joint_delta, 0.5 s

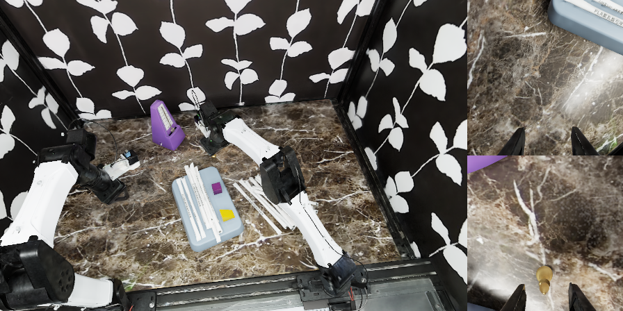R joints 32 148 138 -57 0 -1, 504 11 54, 33 21 -92, 54 -84 0, 40. L joints 4 85 76 -72 11 51, 289 287 167, 16 -20 -97, -76 -65 1, 43. Camera -117 -30 879, 57 -3 -82, -10 -99 -3

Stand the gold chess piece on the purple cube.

R503527505503500504460 L500500500500500500501
